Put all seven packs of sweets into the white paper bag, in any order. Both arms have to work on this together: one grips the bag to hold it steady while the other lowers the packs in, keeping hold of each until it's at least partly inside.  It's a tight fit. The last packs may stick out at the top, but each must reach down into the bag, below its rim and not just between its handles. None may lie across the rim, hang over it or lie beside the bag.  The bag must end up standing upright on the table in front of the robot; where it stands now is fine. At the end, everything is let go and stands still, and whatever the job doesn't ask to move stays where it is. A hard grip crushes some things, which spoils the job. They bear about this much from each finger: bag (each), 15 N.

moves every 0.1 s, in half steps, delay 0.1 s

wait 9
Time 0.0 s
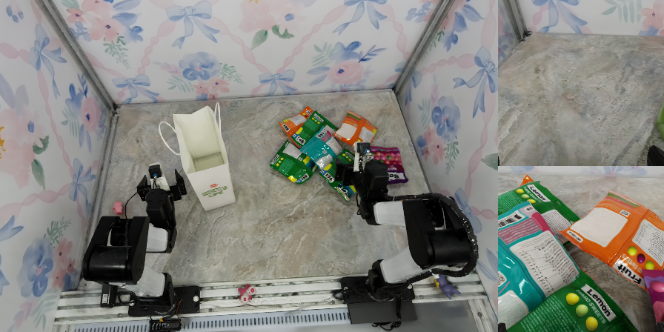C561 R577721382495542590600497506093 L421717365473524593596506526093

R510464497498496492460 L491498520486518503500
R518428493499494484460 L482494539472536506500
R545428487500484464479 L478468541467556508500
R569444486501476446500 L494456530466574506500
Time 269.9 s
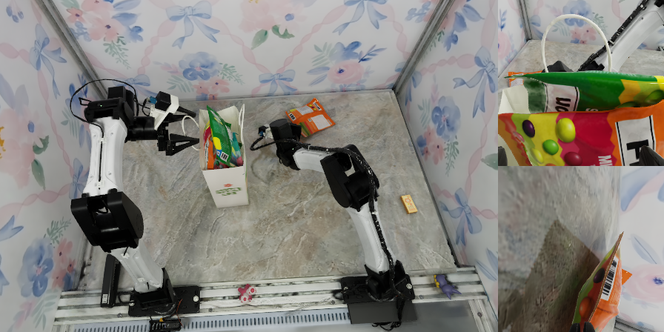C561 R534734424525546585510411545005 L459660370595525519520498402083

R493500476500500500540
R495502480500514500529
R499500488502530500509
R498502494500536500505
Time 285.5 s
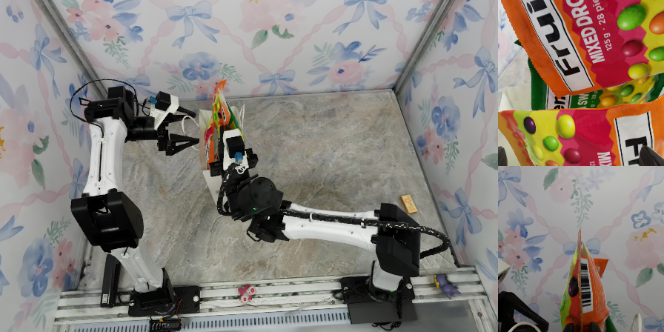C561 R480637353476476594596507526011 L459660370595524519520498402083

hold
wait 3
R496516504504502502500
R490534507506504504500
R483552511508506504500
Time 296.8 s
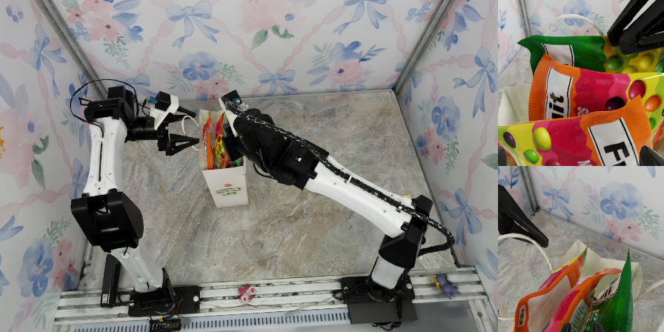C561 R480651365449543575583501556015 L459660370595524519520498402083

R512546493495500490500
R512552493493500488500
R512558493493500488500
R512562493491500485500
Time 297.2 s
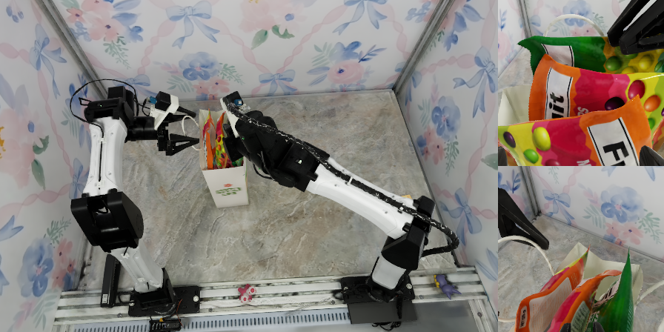C561 R480651365448540575583502556015 L459660370595524519520498402083

R510562493491500485500
R510562493489500483500
R512562493489500483500
R512562493489500481500
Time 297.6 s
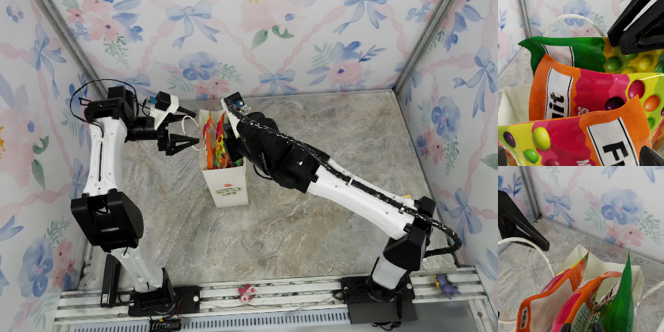C561 R480651365447539575583503556015 L459660370595524519520498402083

R512562493489500481500
R512562493489500481500
R510560495489500481500
R510560493489500481500
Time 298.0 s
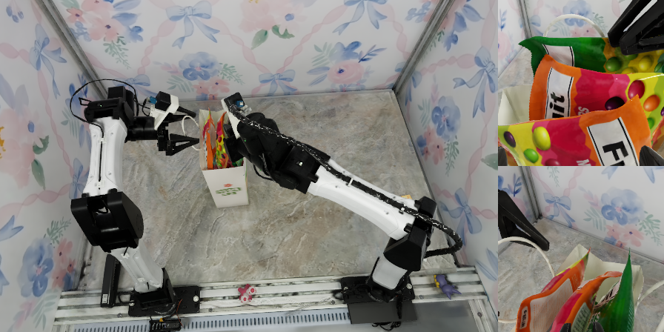C561 R481651365447539576583503556015 L459660370595524519520498402083

R510560493489500481500
R510558495489500483500
R510558495489500481500
R510558495489500481500
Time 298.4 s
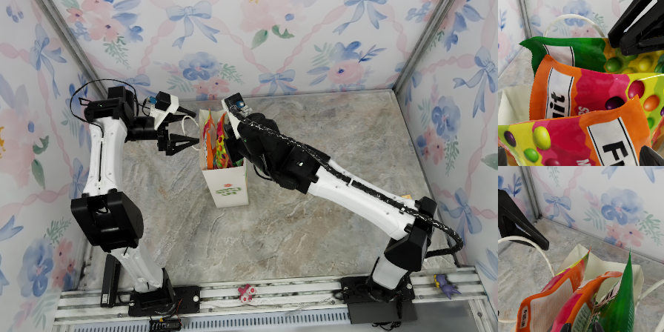C561 R481652365447539576583503556014 L459660370595524519520498402083

R512572493487500479500
R514584493483498475500
R515596491482498471500
R517610491480498467500
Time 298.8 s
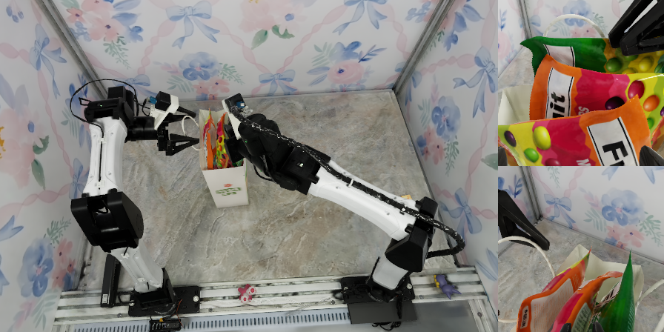C561 R481652365447538576582503557014 L459660370595524519520498402083

R517610491480498467500
R517608491480498467500
R516608493478498467500
R516608493478500467500
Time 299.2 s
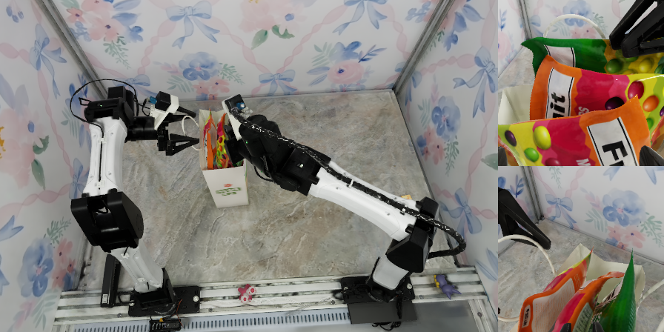C561 R481652365446538575582503557014 L459660370595524519520498402083

R516608493478500467500
R516608493478500467500
R516608493478500467500
R516608493478500467500
R516608493478500467500
R516606493478500467500
R512578495485500477500
R508548496491500485500
R504522498496500492500
R500498500500500498500
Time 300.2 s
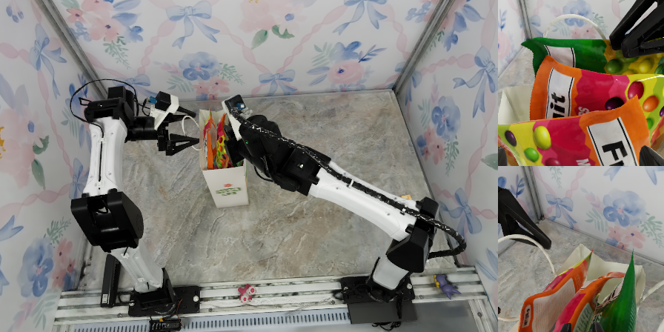C561 R481652365446537575582503557014 L459660370595524519520498402083

R500496500500500498520
R500492500500500498520
R508466496500502498511
R513438491
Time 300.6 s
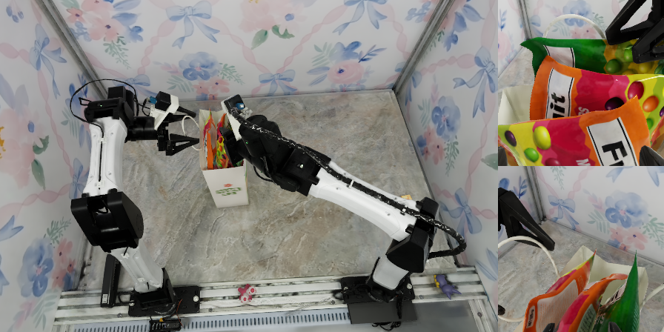C561 R480652364445537575581503558034 L459660370595524519520498402083

R532424474500500498500
R546416459504496502500
R572444438504492500500
R593450421506488504500
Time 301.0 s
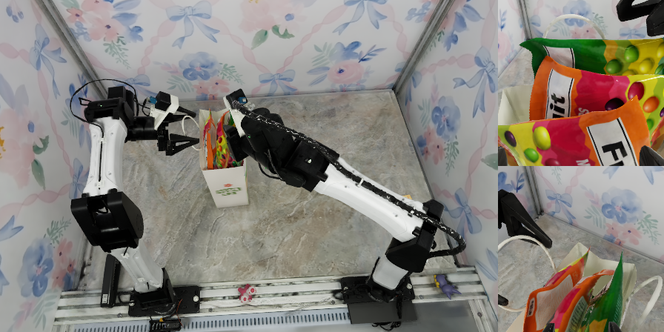C561 R484647362447542574581501558034 L459660370595524519520498402083

R603456410508482506500
R597458409508480508500
R587466413508478506500
R583476415508478504500
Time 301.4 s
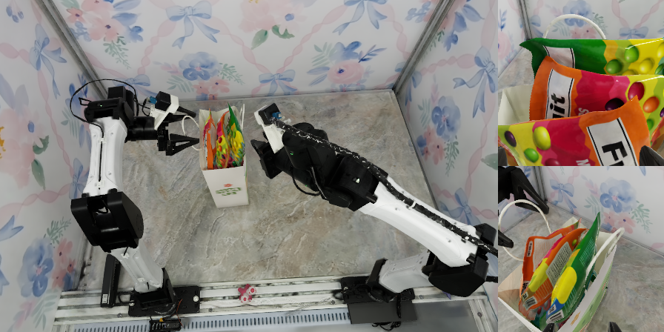C561 R501644349443542571578499563034 L459660370595524519520498402083

R566484428506480504500
R553484441506484504500
R528482464504488504500
R509486480504492504500
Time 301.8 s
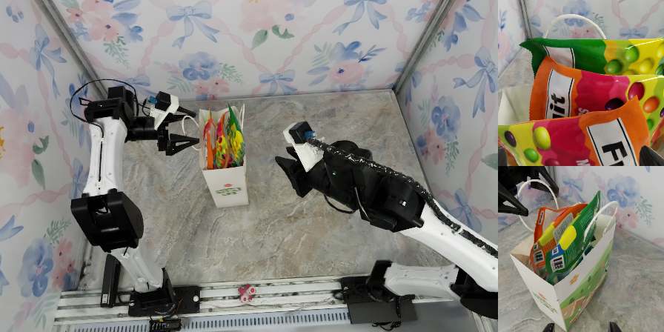C561 R513644338438541567573499569034 L459660370595524519520498402083

R498486492504494504500
R496484496504496504500
R496480496504496506500
R498478496504498506500
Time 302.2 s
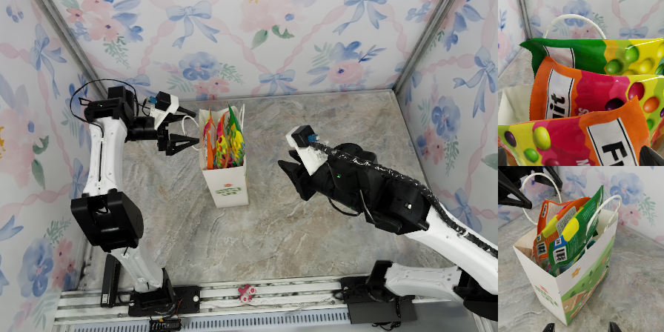C561 R514644337437542565571498570034 L459660370595524519520498402083

R498478498504498506500
R498478498504498506500
R498480498504498506500
R500480498504500506500
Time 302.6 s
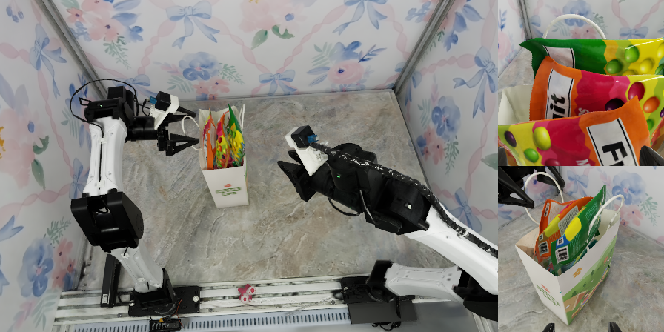C561 R514644337436542564570498571034 L459660370595524519520498402083

R500480500504500506500
R500480500504500506500
R500482500504500506500
R500488500
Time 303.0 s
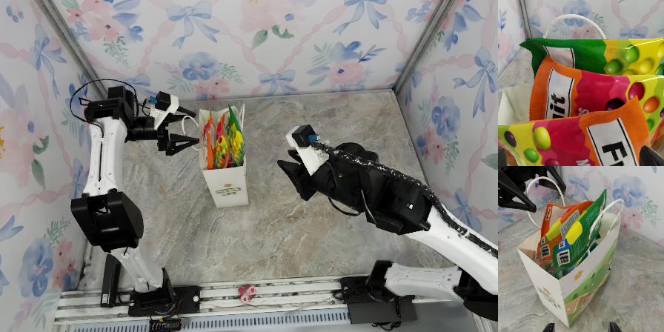C561 R514643337435540565570499571034 L459660370595524519520498402083

R500496500
hold
hold
hold
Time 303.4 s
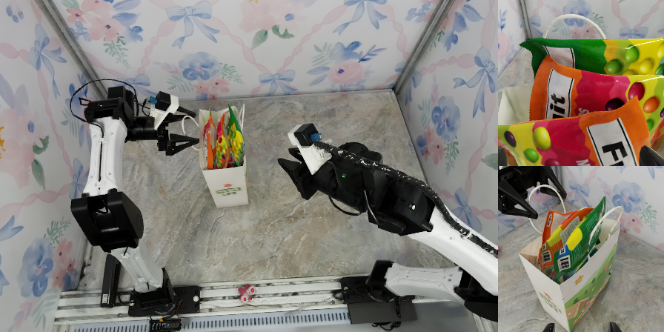C561 R514641337435538565570499571034 L459660370595524519520498402083

R500504500
R500504500
R500504500
R500504500
R500504500
R500504500
hold
R500504500 L500500500500500500514
L500500500500500500510
L500496500500500498506
L502484498502502492500
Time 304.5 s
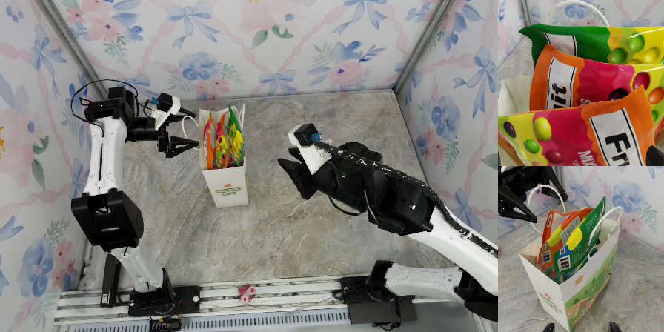C561 R514641337435538565570499571034 L458663370594528519520498402091

L504480496505502490500
L504478496505502490500
L504476496505502490500
L504478496505500490500
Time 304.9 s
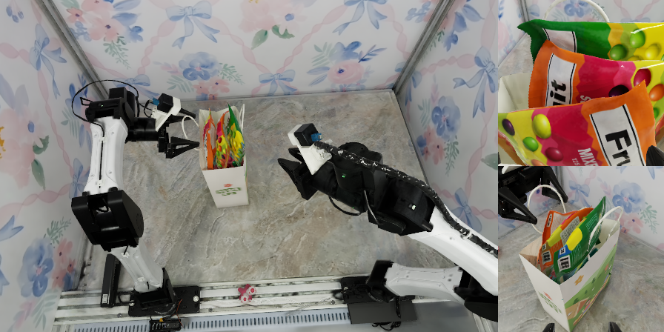C561 R514641337435538565570499571034 L459663370594528518520497402091

L500456498502500492500
L494436498
L468426496508490498500
L442438491510478499500
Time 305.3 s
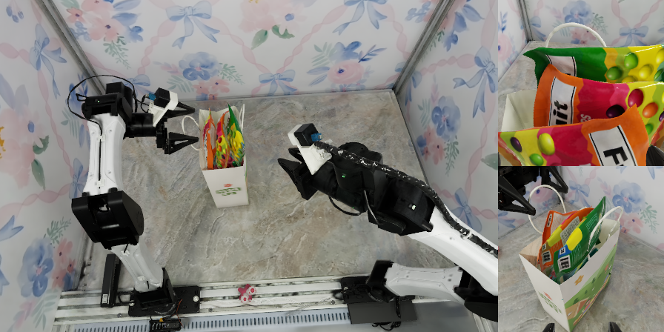C561 R514641337435538565570499571034 L459656370595525519519501402091

L420460469500464496500
L415456447496454494500
L435456440498458492500
L453458447502464492500
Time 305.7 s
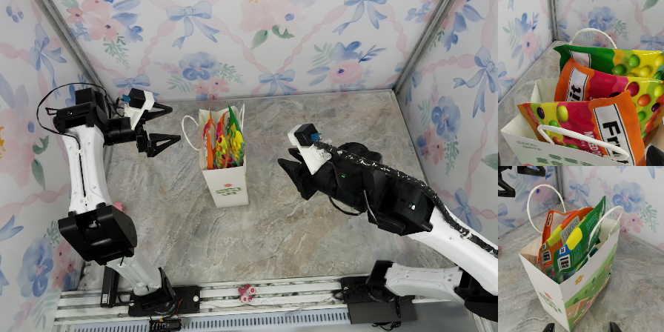C561 R514642337435539565570499571034 L446651365590523536538499407091

L473474476502480494500
L484492499500490496500
L489500511
L491504510
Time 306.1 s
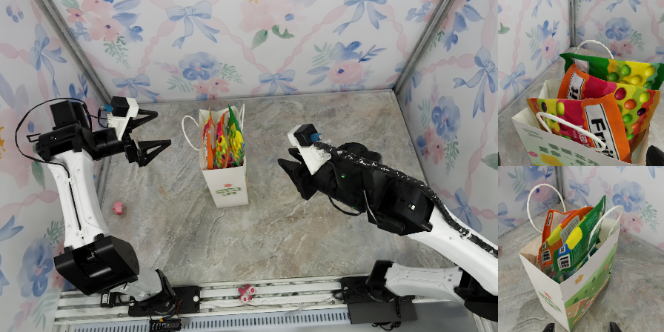C561 R514642337435539565570499571034 L442646359586520546547499412091

L494504508
L494506508
L494506506
L496506504
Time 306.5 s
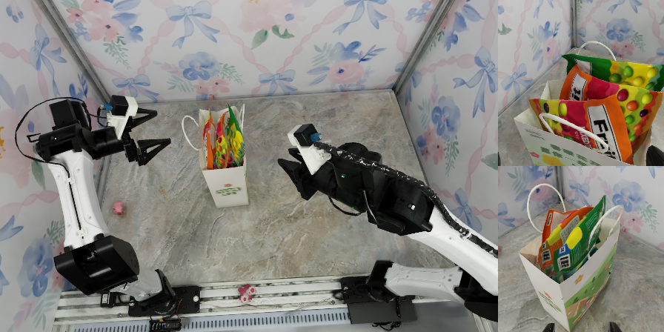C561 R514642337435539565570499571034 L442646360586520547548499412091

L496504502
hold
hold
hold
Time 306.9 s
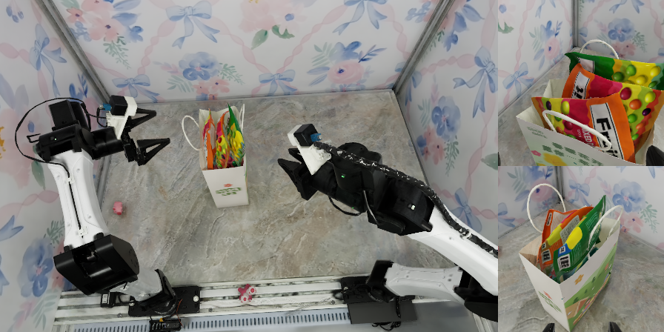C561 R514642337435539565570499571034 L441647360586520547548498413091

hold
hold
hold
hold
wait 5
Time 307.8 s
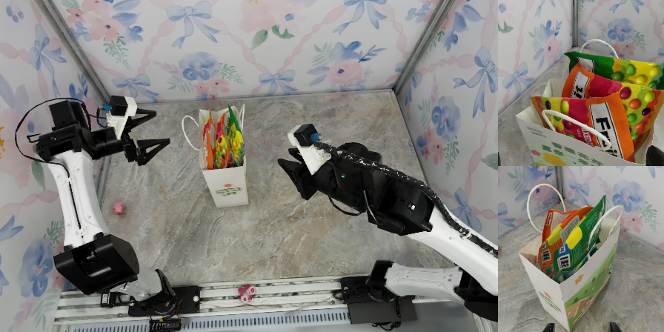C561 R514642337435539565570499571034 L441647360586520547548498412091

hold
hold
hold
hold
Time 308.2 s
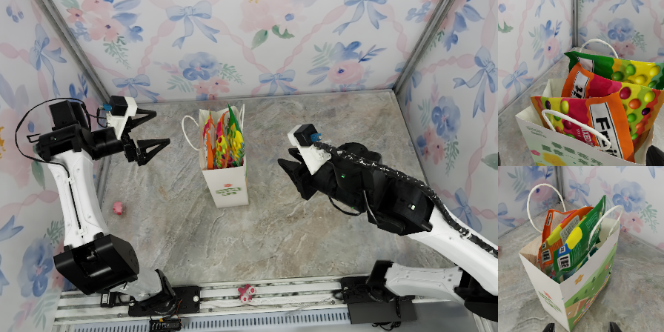C561 R514642337435539565570499571034 L441647360586520547548498412091

done
